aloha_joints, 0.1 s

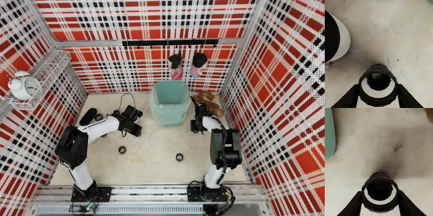R joints 1 99 63 -33 -1 0, 379 -303 49, 33 0 -94, 1 -100 0, 55. L joints -30 105 71 -36 0 0, 357 100 59, 30 -17 -94, -50 -87 0, 55. Camera -129 -86 890, 63 1 -78, 0 -100 -2
[-0.522, 1.824, 1.244, -0.637, -0.003, -0.002, 0.58, 0.010, 1.734, 1.094, -0.584, -0.009, -0.007, 0.58]

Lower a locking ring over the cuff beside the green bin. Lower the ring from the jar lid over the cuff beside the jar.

[-0.525, 1.875, 1.251, -0.642, -0.005, -0.006, 0.14, 0.010, 1.755, 1.095, -0.589, -0.010, -0.007, 0.15]
